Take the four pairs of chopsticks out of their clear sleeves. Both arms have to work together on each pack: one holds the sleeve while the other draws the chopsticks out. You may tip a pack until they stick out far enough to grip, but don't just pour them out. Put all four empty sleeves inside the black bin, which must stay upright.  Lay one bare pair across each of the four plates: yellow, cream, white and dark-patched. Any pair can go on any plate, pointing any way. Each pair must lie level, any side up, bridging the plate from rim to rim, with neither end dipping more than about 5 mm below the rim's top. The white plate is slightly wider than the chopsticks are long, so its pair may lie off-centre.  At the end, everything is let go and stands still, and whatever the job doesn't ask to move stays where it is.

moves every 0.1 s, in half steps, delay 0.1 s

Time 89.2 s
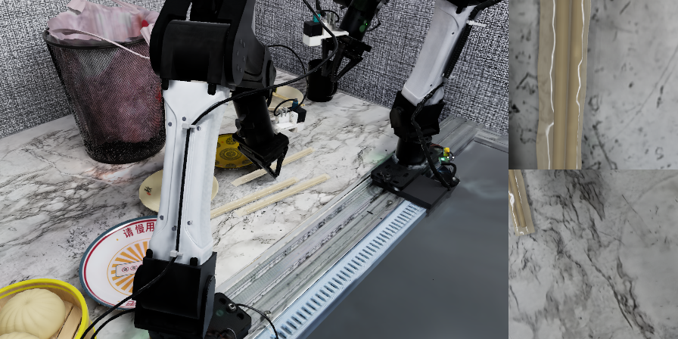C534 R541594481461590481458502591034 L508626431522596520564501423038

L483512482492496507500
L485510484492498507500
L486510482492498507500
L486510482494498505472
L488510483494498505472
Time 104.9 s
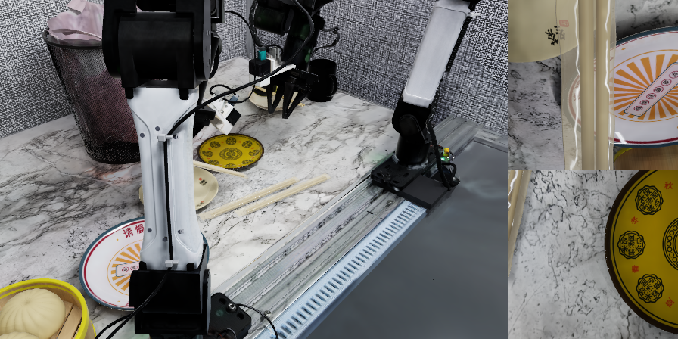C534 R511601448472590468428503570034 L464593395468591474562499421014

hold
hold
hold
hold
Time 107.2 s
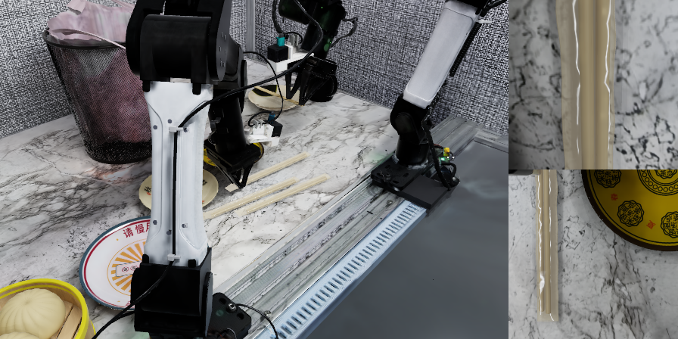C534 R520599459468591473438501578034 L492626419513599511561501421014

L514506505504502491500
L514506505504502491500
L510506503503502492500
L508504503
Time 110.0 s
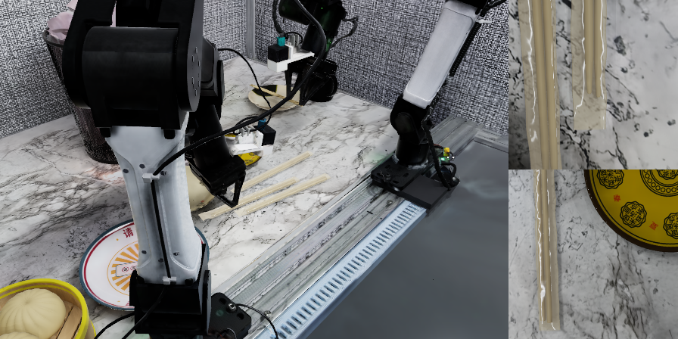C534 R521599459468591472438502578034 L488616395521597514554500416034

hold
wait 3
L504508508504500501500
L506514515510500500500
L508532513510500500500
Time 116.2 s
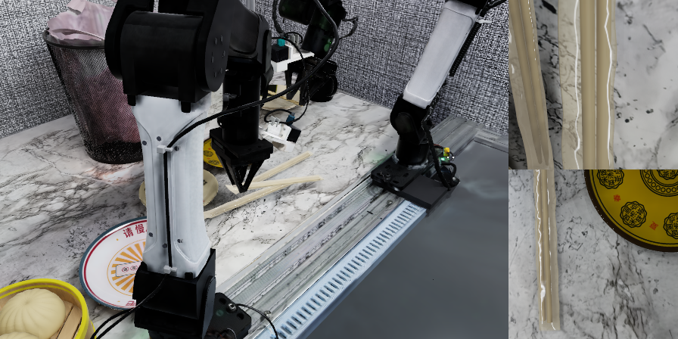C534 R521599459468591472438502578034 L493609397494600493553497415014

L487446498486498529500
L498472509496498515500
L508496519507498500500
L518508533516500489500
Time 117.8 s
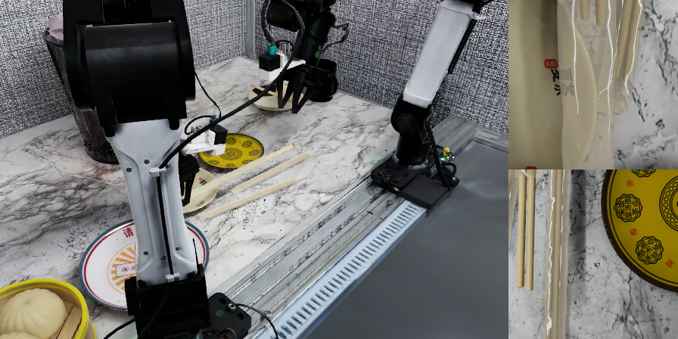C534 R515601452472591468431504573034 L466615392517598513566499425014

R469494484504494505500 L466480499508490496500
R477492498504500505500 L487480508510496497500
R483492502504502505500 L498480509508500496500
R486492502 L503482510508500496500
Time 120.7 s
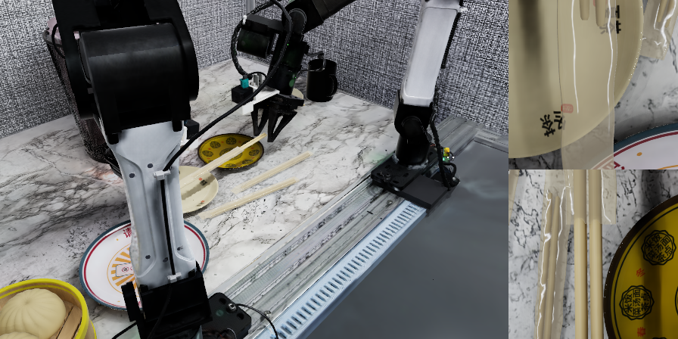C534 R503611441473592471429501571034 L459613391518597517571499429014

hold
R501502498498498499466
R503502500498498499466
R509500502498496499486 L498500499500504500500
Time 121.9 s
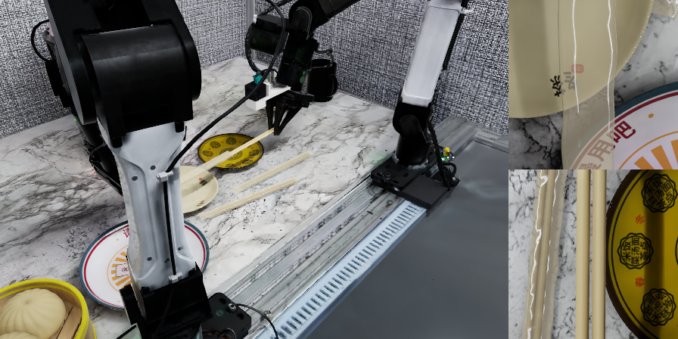C534 R510612449473592471428501569009 L453612387517597518570501429014

R556492529 L488512466498504496500
R540492520498498499492 L495514474498502496500
R530490517498500499492 L498512479
R522490507 L505512484
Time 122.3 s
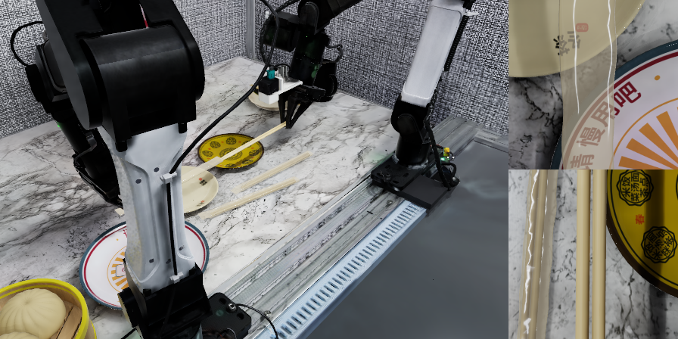C534 R516612455474592472429501570009 L449612384516597518571501429014

R517490500 L508512486
R512490497 L511512488
R510490497 L514512488496502495500
R510488497 L514512488496502495500
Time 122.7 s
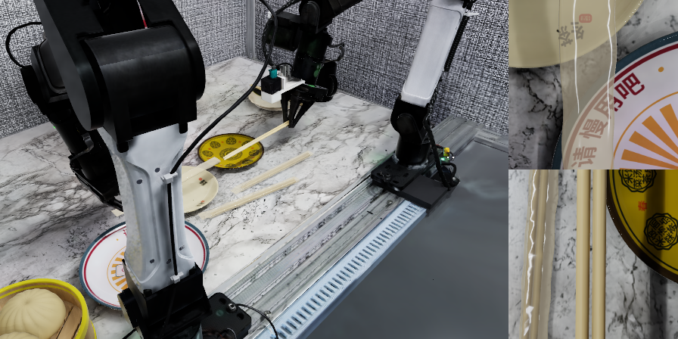C534 R517612456474592471429502571009 L448612383516597519571502430014

R510488497 L514512488496502495500
R507490498 L512510491
R504494498 L508506496
R501498498 L504502501
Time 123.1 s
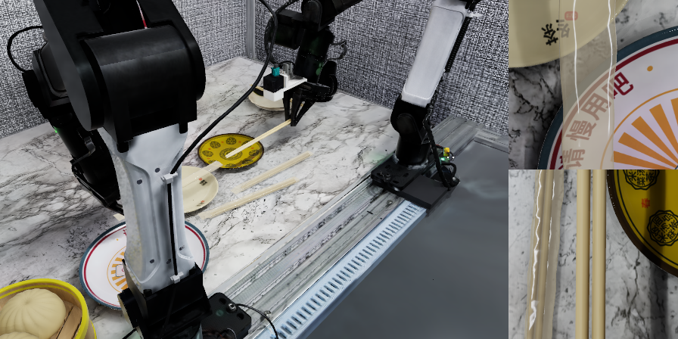C534 R518611456474592472429502570009 L449613382517597517571500429014

hold
hold
hold
hold
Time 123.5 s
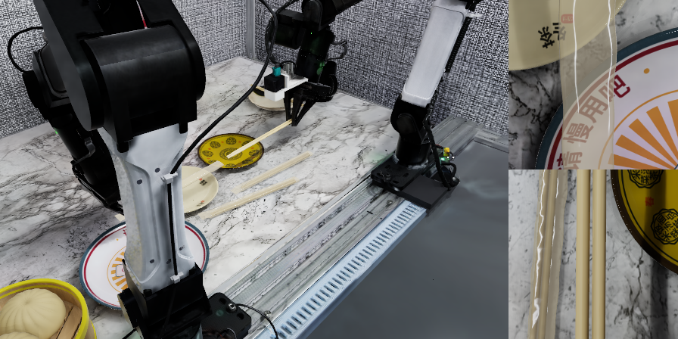C534 R519611456475592471429502570009 L449613382518597517571500429014

R485500506499508504491 L497480500500500503500
R472502514500516507491 L492458501502500507500
R458506526500524507492 L476412512511500516500
R448512533498530509492 L460374523518500523500
R441518538497534508492 L449344532523498530500
R436518542497534508491 L443338530522496534500
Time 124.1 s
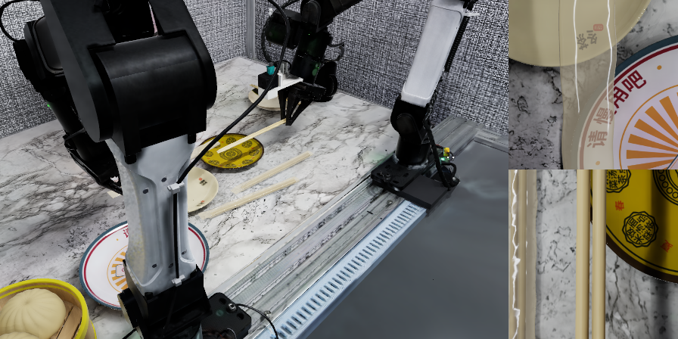C534 R515612458471592473435501576009 L447600386512596525570510429014

R438516539498530506492 L439338524521494536500
R444512535500526507492 L438340523520494537500
R454506528500520507492 L432340524517494540500
R463504522501514506492 L427342528518492543500
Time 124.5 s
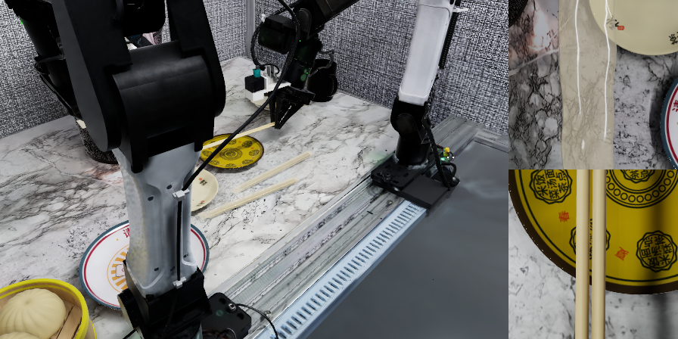C534 R510616461467591475445503583009 L438573393495591542566534433014

R472502517500508503492 L415350534515490546500
R478500513500506503492 L406358539512488551500
R480498513 L388368553507488560500
R482498511 L374374565503486570500
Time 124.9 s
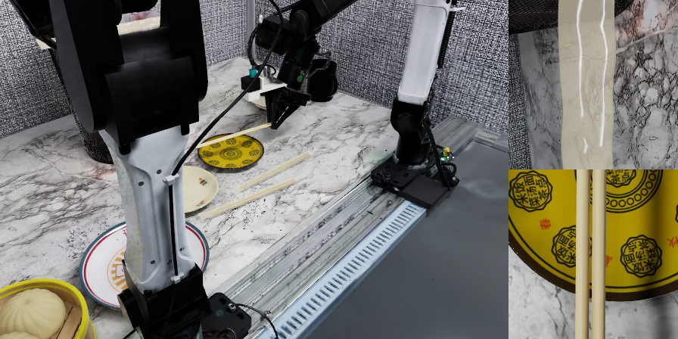C534 R509616462467591475447504585009 L427547400473581553556558441014

R482498511 L368404576492484577500
R482498511 L368426586483484580500
R482498511 L379454592474486581500
R483498510 L384466595470486583500
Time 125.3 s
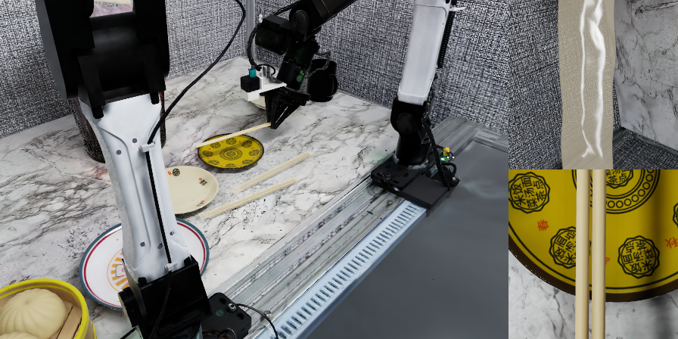C534 R508616463466591475447503585009 L410534414448569550535571439014

R490498507 L414482608467488580500
R495500504 L439486622467490580500
L478500636470494573500
L502514637471496566500
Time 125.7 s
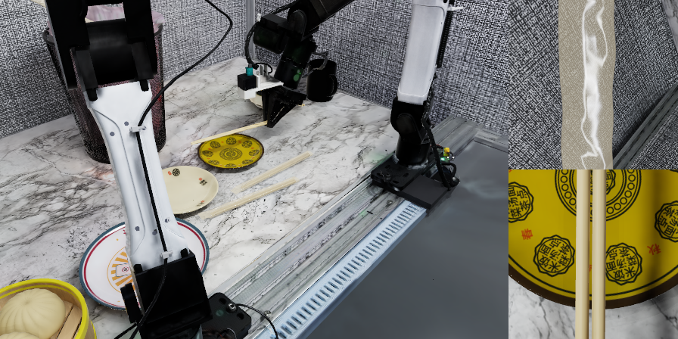C534 R506616464465591476449502586009 L401537433428557540509565425014

L512530617475494554500
L511542598479490544500
L501550568483486532500
L496550555487486528500
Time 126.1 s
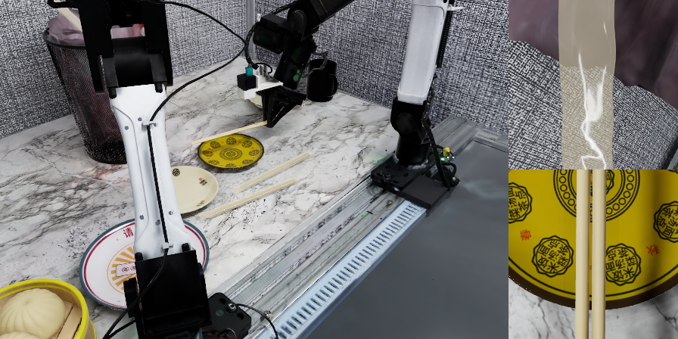C534 R506616464465591476449502586009 L407548453420548536491550414014

L491550538490484523500
L491548528493484520500
L489544524495484516500
L493546522496486515500
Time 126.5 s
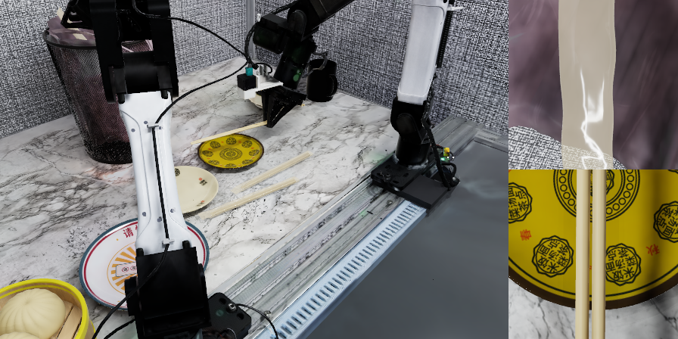C534 R506616464465591476449502586009 L408559459416545529490540409014

L491540518498488513500
L490532513498488513500
L490516510502490511500
L491512508502490511500
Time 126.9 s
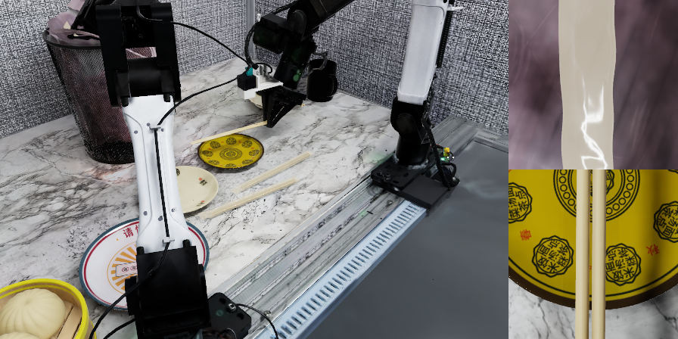C534 R506616464465591476449502586009 L408565462415545526491536407014

L492502507504490511500
L491498506504490511500
L491498506504492511500
L491498506506492509500
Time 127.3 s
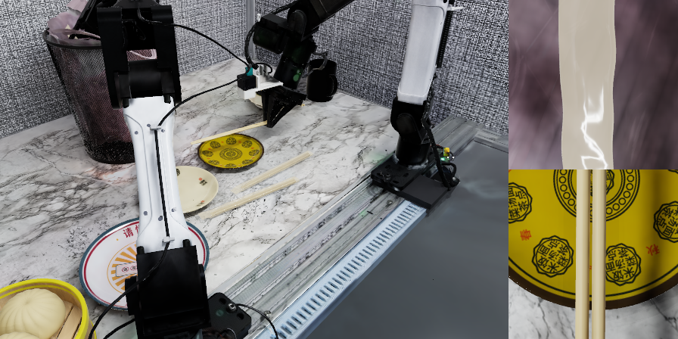C534 R506616464465591476449502586009 L408567462414545525491535407014

L493496502504492508500
L496500502502494507500
hold
hold
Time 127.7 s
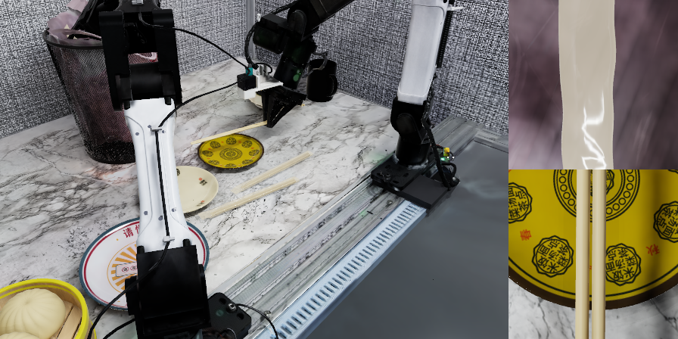C534 R506616464465591476449502586009 L407567463412541523492536407014

hold
hold
hold
hold
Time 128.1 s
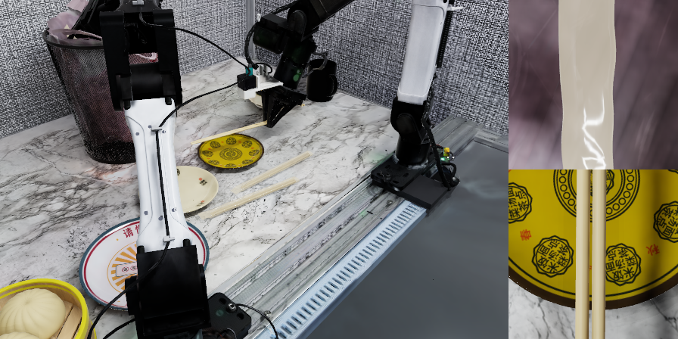C534 R506616464465591476449502586009 L407567463411540523493536407014

L500494497
L501492498
L501492498
L501492498
R491510506502500504492 L500492500503502500520
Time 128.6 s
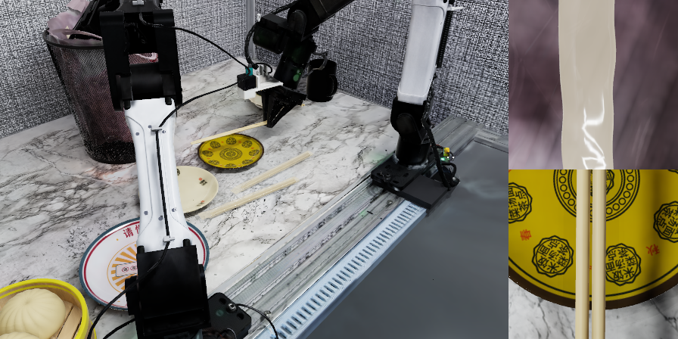C534 R506616464465591476449502586009 L407568463411541522493536407014

R482522511506500509492 L502492501504502498520
R484538511505500506492 L500470503512504497513
R494552505 L500440507522506497500
R507550498500500500492 L499402494538510489500
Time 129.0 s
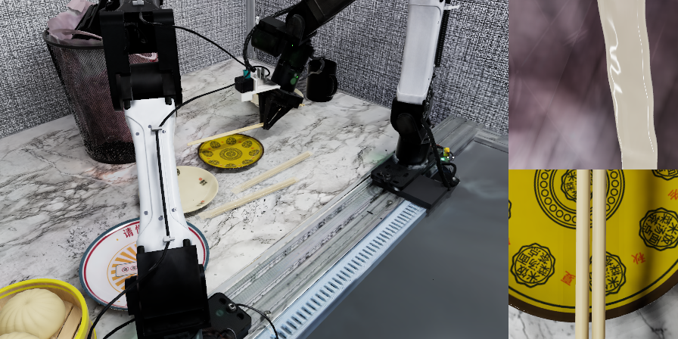C534 R504619465463590478449500586009 L407569463412541523493536407034

R513542492498500496492 L497368480553510480500
R510524493 L503370432554506461500
R509514494 L512392394551500446500
R509512494500500497515 L547456368530498433500
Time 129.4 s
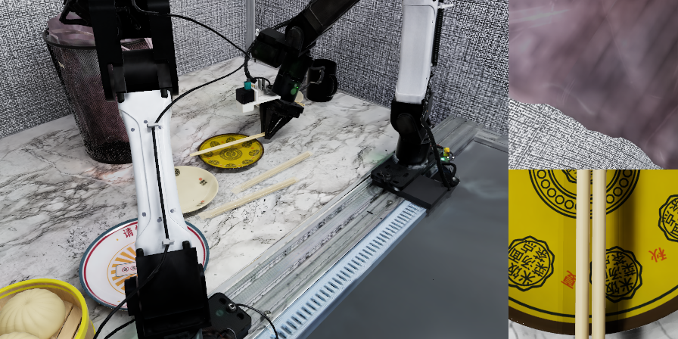C534 R505624465464590477449501586009 L407552458417544535495556418034

R509510494500500497515 L579510364518496426500
R514510491496498495513 L603570380504498425500
R521512486496498492500 L609606392495498424500
R532494484493498490511 L610624407492498427500
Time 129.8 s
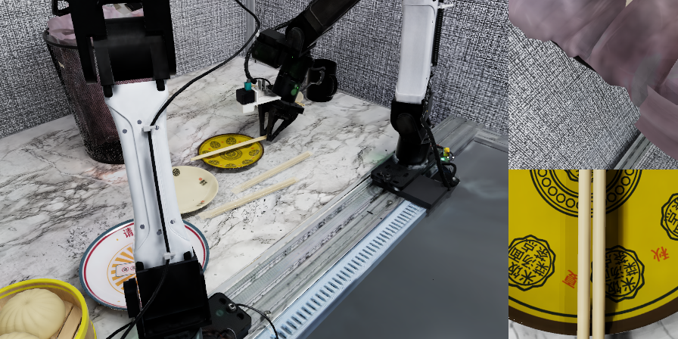C534 R505624465464590477449502586023 L417547435432563538517564425034

R540474483492496487511 L612624417493498430500
R544454488493496490506 L615626426493498432500
R535432496496494495500 L615624434494498435500
R536420479498486499500 L614626441494498435500
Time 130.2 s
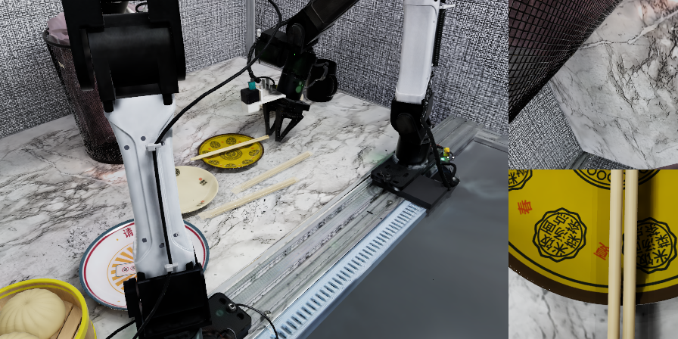C534 R510622464470592474449508586034 L432566420455583532538550422034

R541418458497478498500 L612626447494498438500
R548416433496470499500 L612624451496496439500
R548410423496466499500 L614622455497496438500
R530422433499470504500 L612622457498496439500
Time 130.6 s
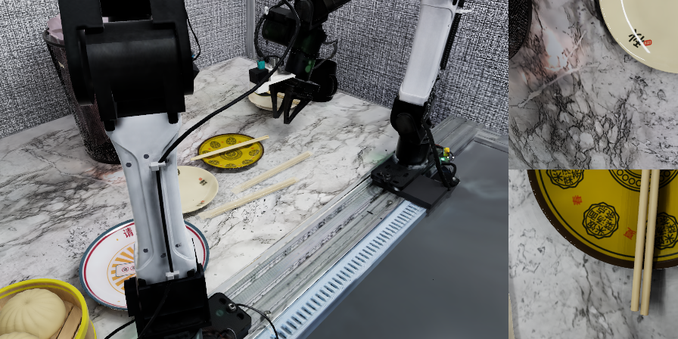C534 R514610461471591472442506582034 L448587408479595525552532420034

R514436451502476507500 L612620457496498439500
R506464472502486507500 L604612458495498444500
R500482487501492506500 L597602460495498446500
R499488492502496504500 L576576465496498459500
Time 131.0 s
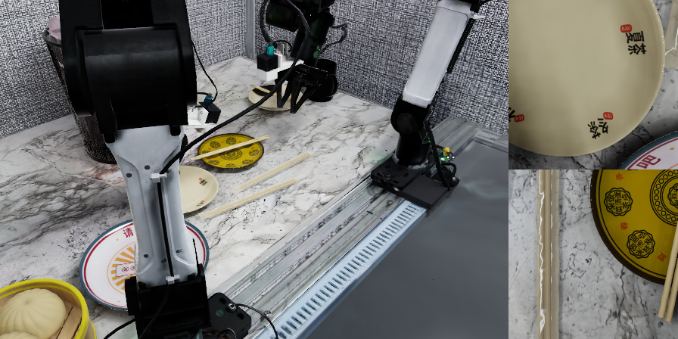C534 R516601455471591470434503575034 L462607397504598518560512421034

R499490492 L560556470496500469500
R500490493 L540524487498502479500
R500490493 L528510496501502486500
R500490493 L521502498500502487500
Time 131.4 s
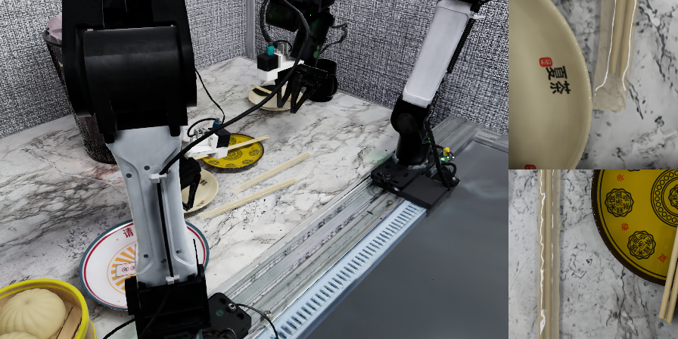C534 R516601455471591470434503575034 L469616393515598515562503421034

R500490493 L519502494498502489500
R499490494 L519504492497502488500
R501494496 L517504490496502489500
L516504489496502492500
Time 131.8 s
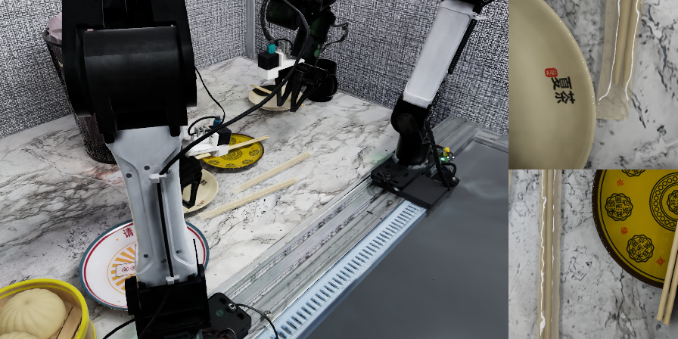C534 R515600454469591471434502575034 L470616394516597517562503421034

L510504490496502495500
L507504490
L505502494
L501502496
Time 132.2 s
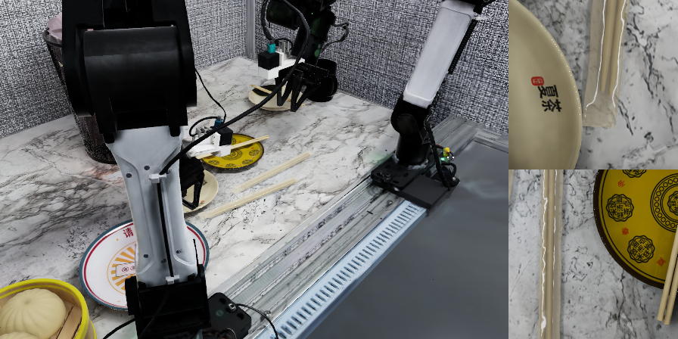C534 R515600454469591471433502575034 L471616393519597516561501421034

hold
hold
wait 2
L509502514500492500500
L520502530502484501500
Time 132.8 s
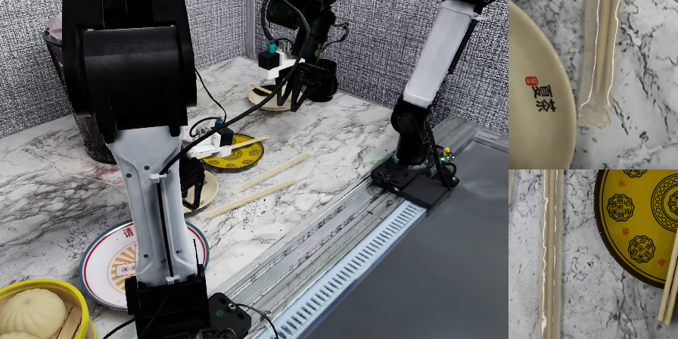C534 R515600454470591471433502574034 L472616392520597515561500421034

L546508552504482501500
L560512573507480500500
L568518586510484503500
L569518594513486502500
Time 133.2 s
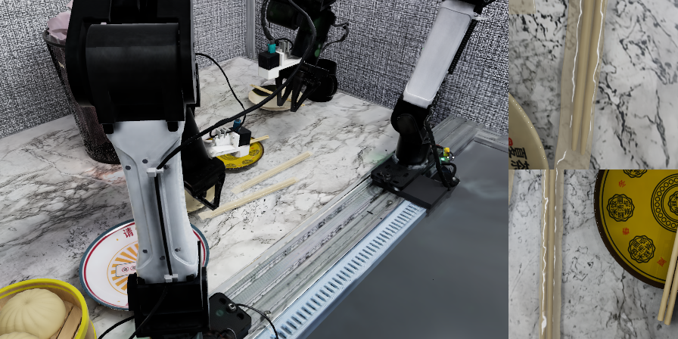C534 R515600454470591471433502574034 L481619396521597514563497423034

L550526580514490505500
L530536563512494504500
L508534536506496505500
L495532516502496507500
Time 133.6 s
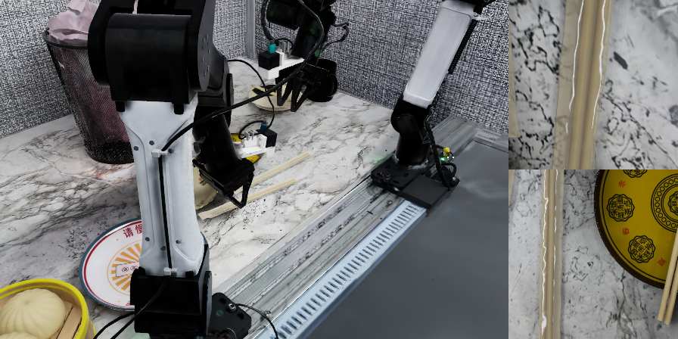C534 R515600454470591471433502574034 L491624403522597515563498422034

L492520511502496507500
L488514509501496506500
L492510511502498507500
L490508513504498505500
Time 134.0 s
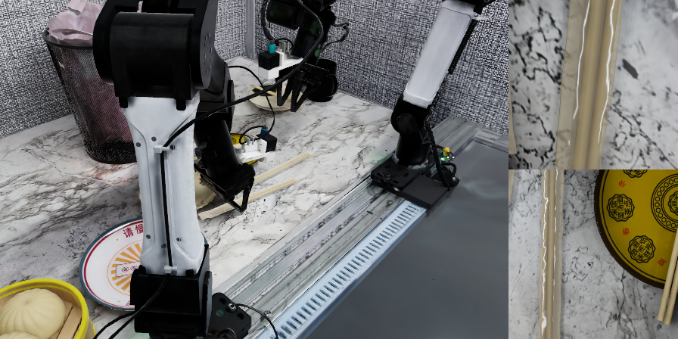C534 R515600454470591471433502574034 L491626404521597514563498423034

L490508513504498505500
L490508513504498505500
L493506510
L494504508
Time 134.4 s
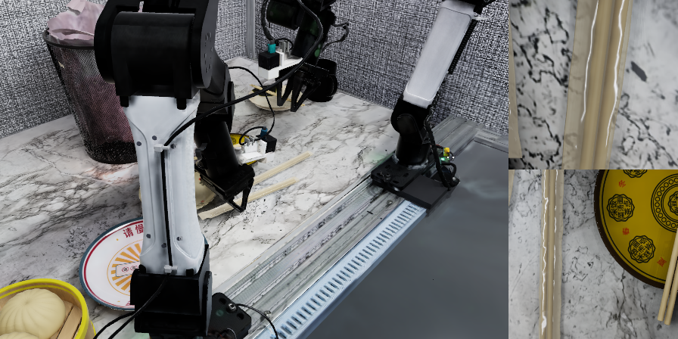C534 R515600454470591471433502574034 L491627404520597515563499423034

L496500505
hold
hold
hold
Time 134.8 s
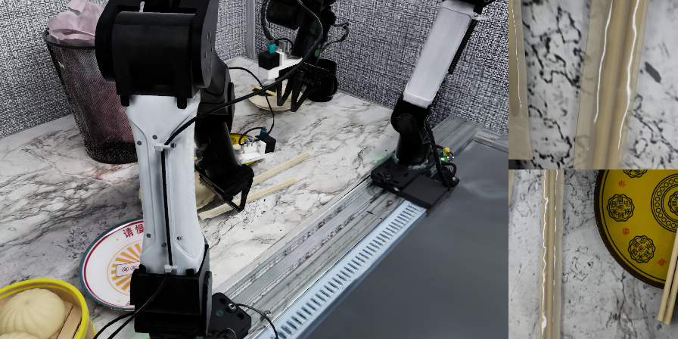C534 R515600454470591471433502574034 L490628405519597516564500423034

hold
L502500494
L504500491
L502500477
L499498464500502500500
L490498450
L482500441497506500500
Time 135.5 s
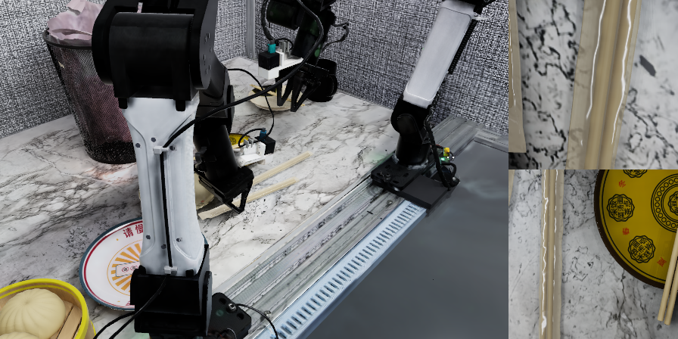C534 R515600454470591471433502574034 L490628403519597518564501423034

L471500446497506500500
L463500450496506499500
L464500458496504499500
L470500463496502499500
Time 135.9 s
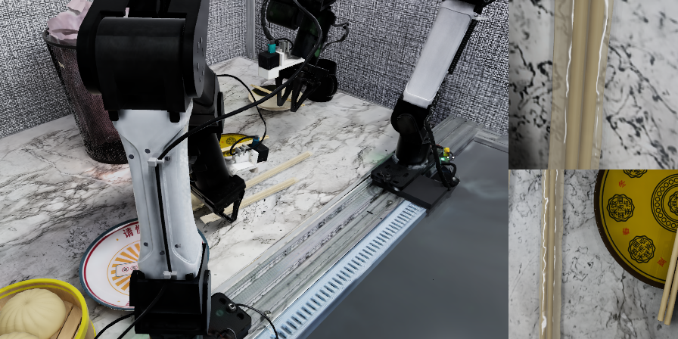C534 R515600454470591471433502574034 L486628397519597518564502423034

L483500470
L492502474494502501500
L497500478
L497502478
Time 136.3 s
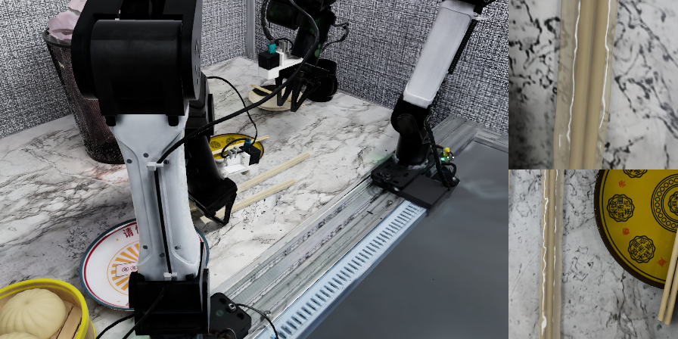C534 R515600454470591471433502574034 L484628396519596518565502424034

L497502478
L497500478
L497500480
L497500488
L498500493
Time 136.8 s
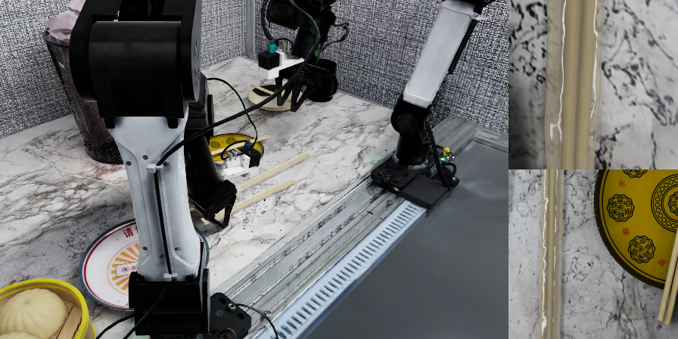C534 R515600454470591471433502574034 L483628393519597516564501423034

hold
hold
hold
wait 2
L500500503501498498476
